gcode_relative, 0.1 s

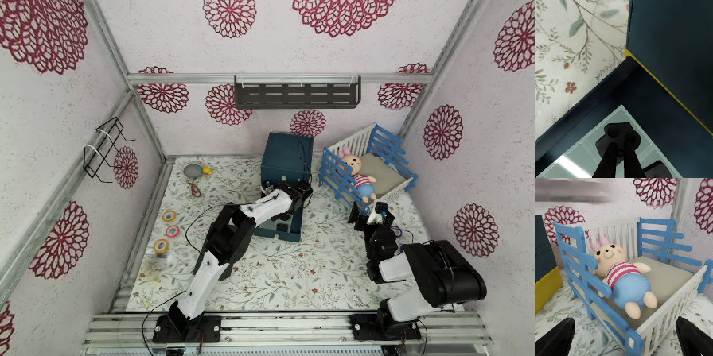R 357 -311 143, 99 -15 -4, -15 -99 -1, 94. L 414 34 46, 47 30 -83, 57 -82 2, 6. Camera -116 62 882, 64 -1 -77, -1 -100 0

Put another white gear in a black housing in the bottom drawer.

T2 G91 G1 X0.0 Y0.0 Z0.0 A0.0 B0.0 C0.0 S0.0
